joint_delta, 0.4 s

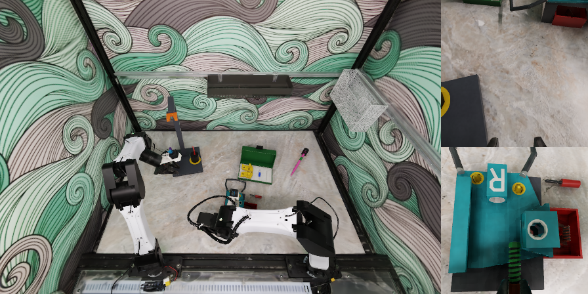R joints 76 110 78 -63 37 87, 180 -6 84, 59 -21 -78, -20 -97 12, 9. L joints 12 120 98 -83 46 111, 370 258 127, -2 -74 -67, -100 4 -1, 29. Camera -123 49 879, 64 1 -77, 0 -100 0

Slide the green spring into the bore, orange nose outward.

R484493483586518488491 L500500500500500500501
